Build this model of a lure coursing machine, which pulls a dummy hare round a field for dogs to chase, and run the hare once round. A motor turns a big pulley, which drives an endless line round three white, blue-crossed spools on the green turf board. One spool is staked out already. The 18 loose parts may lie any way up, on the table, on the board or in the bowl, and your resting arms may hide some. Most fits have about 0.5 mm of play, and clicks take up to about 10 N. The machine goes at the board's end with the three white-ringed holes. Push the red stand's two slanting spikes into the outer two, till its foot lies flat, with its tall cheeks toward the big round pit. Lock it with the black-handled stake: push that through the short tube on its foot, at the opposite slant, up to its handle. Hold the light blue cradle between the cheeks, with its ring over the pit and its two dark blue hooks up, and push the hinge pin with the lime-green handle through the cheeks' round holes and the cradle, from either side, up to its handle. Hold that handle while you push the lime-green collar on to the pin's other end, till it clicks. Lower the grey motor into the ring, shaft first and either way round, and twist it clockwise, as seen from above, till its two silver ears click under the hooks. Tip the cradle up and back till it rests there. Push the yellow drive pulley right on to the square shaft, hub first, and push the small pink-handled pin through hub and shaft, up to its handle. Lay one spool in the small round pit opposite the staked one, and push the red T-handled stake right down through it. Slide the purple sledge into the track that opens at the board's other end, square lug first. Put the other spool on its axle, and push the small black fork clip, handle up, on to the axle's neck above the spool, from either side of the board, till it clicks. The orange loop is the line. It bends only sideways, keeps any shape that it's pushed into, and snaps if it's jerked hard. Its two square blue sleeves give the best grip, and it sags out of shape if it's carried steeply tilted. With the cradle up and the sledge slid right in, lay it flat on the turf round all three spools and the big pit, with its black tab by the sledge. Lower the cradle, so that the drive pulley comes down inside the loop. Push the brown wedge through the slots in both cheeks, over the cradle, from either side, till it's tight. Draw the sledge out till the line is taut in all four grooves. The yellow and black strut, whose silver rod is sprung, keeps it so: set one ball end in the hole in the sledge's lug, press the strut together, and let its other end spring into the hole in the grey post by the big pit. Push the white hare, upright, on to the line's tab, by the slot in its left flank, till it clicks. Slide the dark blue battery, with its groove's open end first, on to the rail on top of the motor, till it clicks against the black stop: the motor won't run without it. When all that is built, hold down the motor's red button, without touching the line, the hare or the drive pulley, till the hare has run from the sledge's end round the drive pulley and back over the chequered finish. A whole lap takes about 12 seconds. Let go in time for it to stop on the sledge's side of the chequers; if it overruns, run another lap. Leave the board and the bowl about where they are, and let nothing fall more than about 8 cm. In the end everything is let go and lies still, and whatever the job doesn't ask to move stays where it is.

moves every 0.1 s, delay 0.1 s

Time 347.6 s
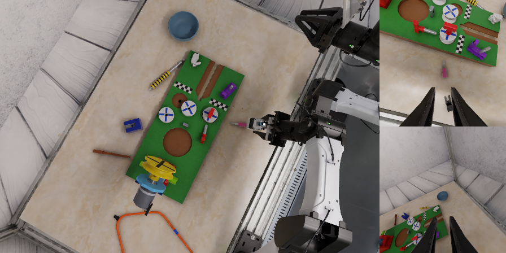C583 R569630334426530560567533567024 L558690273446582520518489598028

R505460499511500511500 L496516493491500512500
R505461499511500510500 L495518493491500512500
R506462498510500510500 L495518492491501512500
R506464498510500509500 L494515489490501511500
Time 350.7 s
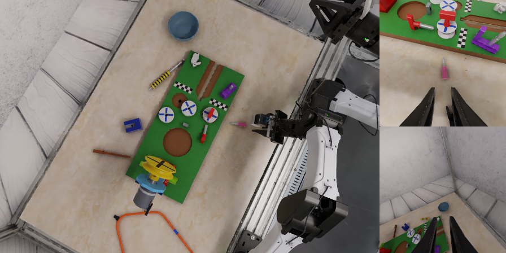C583 R571617336425514565565532569024 L559701275434573514521500598028

R468523504496493488500 L492481485485515498500
R465527505496493486500 L497474493487516495500
R472521504498495489500 L498476499490514495500
R473519501499494490500 L497484500488514495500
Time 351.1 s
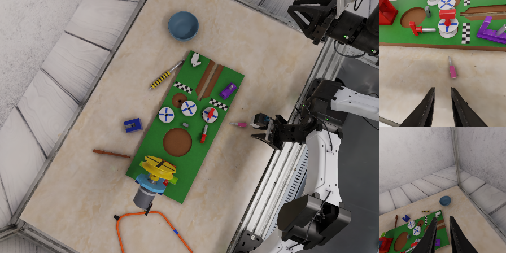C583 R560626337422528556563529572024 L558699270435575512533514593028

R472517500499493490500 L496489500486514495500
R474514501500494491500 L497490500487513495500
R471517501499493490500 L498488501487514495500
R470519500499492489500 L500487503487516495500
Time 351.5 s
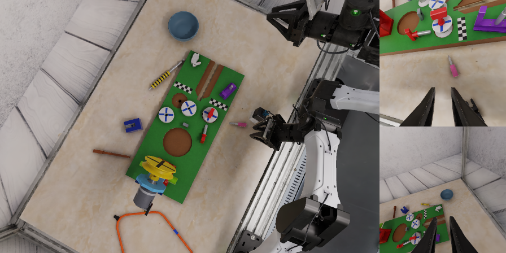C583 R551634337423541549560524576024 L557699270438578509545526586028

R477512499500494492500 L500486504490514495500
R479511498501494493500 L499487504489515495500
R481512498500494494500 L499487504487517494500
R482508498500494495500 L499486505486519494500
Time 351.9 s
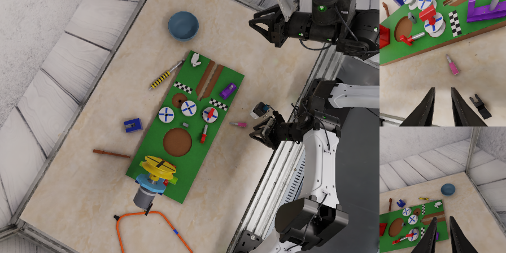C583 R543641338426552543558519579024 L557698270440580507557535574028

R482509499500495495500 L499487506485521493500
R488505497501496497500 L499489505484522493500
R494500496501497499500 L499490505484522493500
R498495496 L500491504484523493500
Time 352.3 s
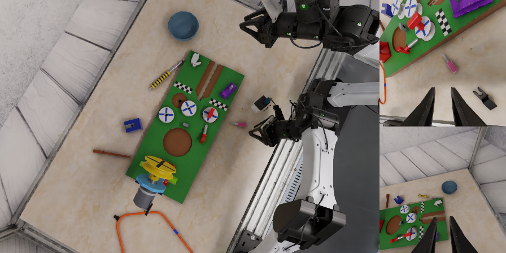C583 R538645339428557539557517581024 L557697271445583506571543556028

R498494497 L500493504484523493500
R499495497 L500495503484524493500
R499496497 L500495504485524493500
R499497497 L500496505485524493500
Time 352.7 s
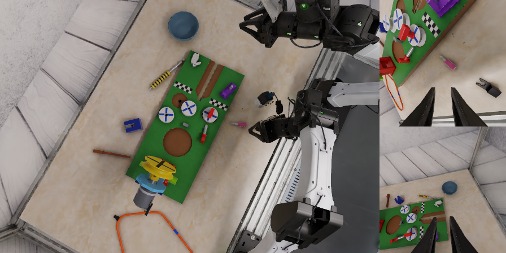C583 R538644339427556539556516581024 L557695271450586504582546532028

R500498498 L500496505485524492500
R500498499 L500497506486525492500
R500498499 L500501504485525493500
R501498499 L500502504485525493504
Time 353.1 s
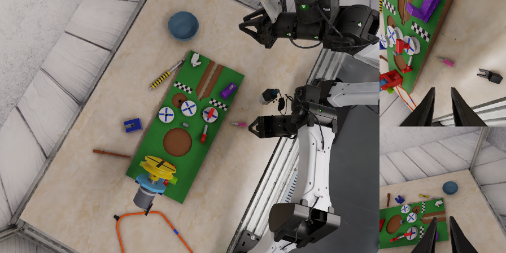C583 R538644338427556538555516582024 L556693272455589503589545507028

R501498500 L501501505486525492500
R501498500 L501501505487526492500
L501501505488526492500
L501501505488526491500
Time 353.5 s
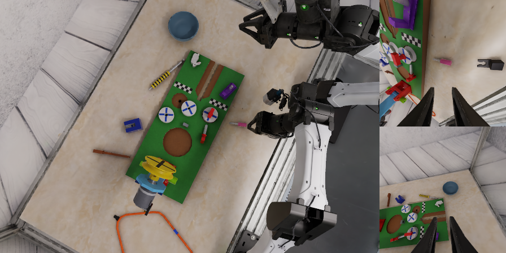C583 R538644338426556538555516582024 L556693272459591501589540479031

L502499507489526491500
L501499507490526491505
L501501506490526491505
L501502505490527491500
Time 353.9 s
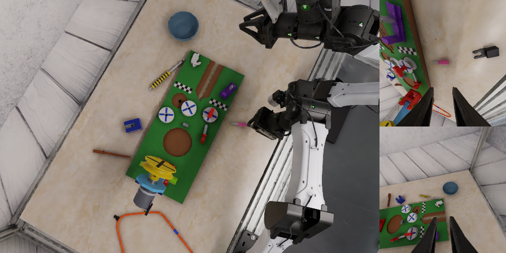C583 R538644338426556538555516582024 L556692273464593500584533458033

L502501506491527491500
L502500507492527490500
L502500508492527490500
L502500508493528490500
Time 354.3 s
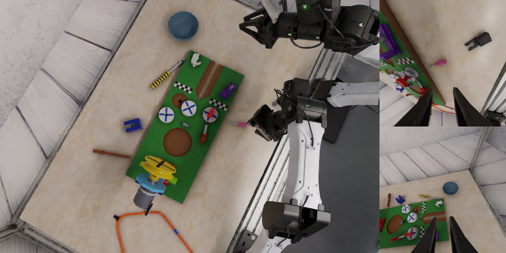C583 R538644338426556538555516582024 L555692273470595499570522433035

L503500507493528490500
L503501506493528490500
L503500507494528490500
L503500508495528490500
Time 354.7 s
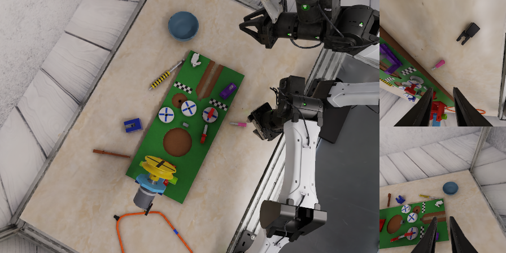C583 R538644338426556538555516582024 L555692274474596499554514417035

L503500507495528490500
L503500507496529490500
L503500507496529490500
L504501509498529489500
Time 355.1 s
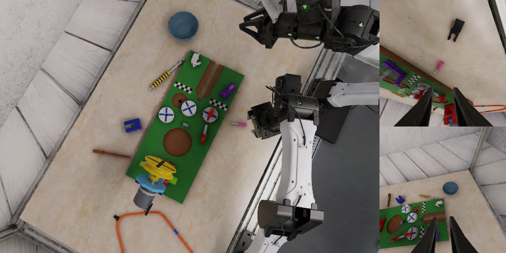C583 R538644338426556538555516582024 L554691275479598499529505404035

L504500511499529489500
L504505513500528489500
L503509514501526490500
L504509513502519491500
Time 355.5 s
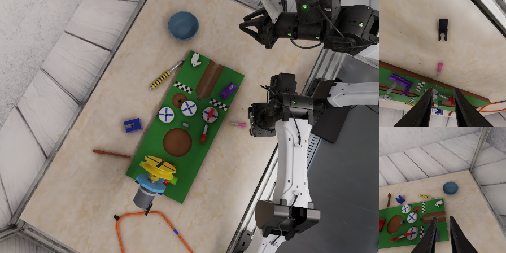C583 R538644338426556538555516582024 L554691276485599499503500400035

L504512509501513492500
L504512506501509493500
L503512505501507494500
L503510505501506494500
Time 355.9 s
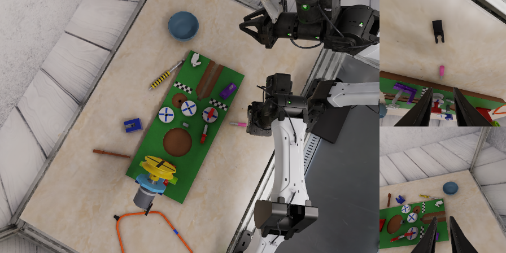C583 R538644338426556538555516582024 L554695276488599499490498400035

L502507506502505494500
L503505507503504494500
L502503506502503494500
L503499507503502494500
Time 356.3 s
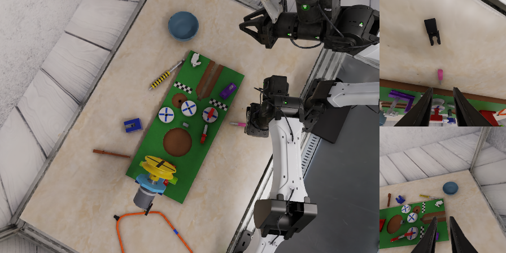C583 R538644338426556538555516582024 L553699276488599498486496401035

L503496507503501494500
L503496507503501494500
L504496506503500494500
L504496506503500494500
